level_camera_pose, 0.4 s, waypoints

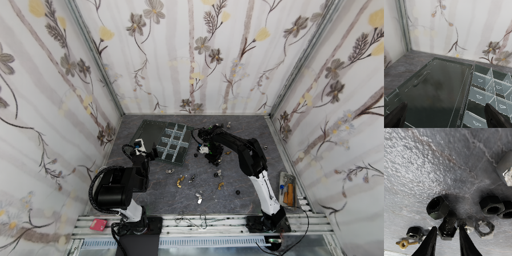R 156 875 458, 20 97 -17, 62 1 78, 25. L -250 775 499, -11 16 98, 98 -12 13, 93. Camera 907, 1 77 63, 100 -2 0
R539719364520597483562501578025 L438694375489516598598488513093

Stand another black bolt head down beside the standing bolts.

R538721365519597483563501578024 L437694375
